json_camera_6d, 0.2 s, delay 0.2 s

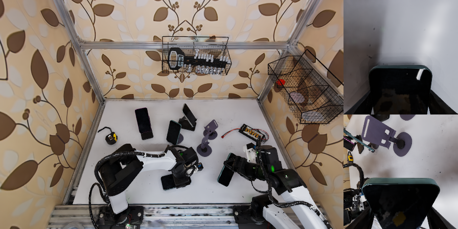R 273 235 782, -52 10 85, 76 50 41, 71. L 48 322 871, 16 61 77, 26 73 -63, 71. Camera 885, 0 -65 -76
{"right": {"position": [0.273, 0.235, 0.782], "rotation": [0.387, -0.860, 0.334, 0.764, 0.501, 0.405], "gripper": 0.071}, "left": {"position": [0.048, 0.322, 0.871], "rotation": [0.953, -0.300, 0.043, 0.259, 0.730, -0.633], "gripper": 0.071}}

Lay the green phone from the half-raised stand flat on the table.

{"right": {"position": [0.273, 0.235, 0.782], "rotation": [0.387, -0.859, 0.335, 0.764, 0.502, 0.405], "gripper": 0.030}, "left": {"position": [0.047, 0.322, 0.872], "rotation": [0.953, -0.299, 0.047, 0.260, 0.730, -0.632], "gripper": 0.035}}
